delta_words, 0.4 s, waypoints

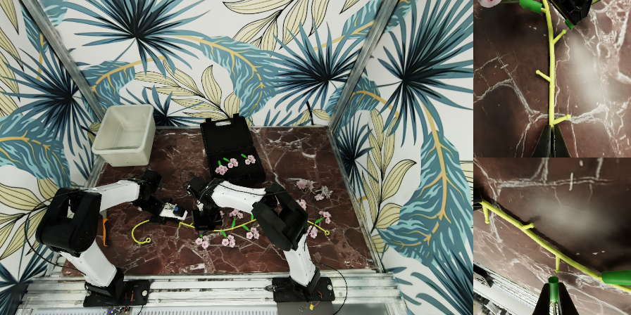R -122 844 285, -32 90 -28, 91 37 18, 9. L -227 866 335, 55 82 -15, -27 0 -96, 4. Camera 880, 1 80 60, 100 -1 0

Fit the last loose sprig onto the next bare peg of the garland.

R right 1 down 7 tipright 1 close 7 L left 8 down 9 near 5 tipnear 1 tipleft 3 close 4
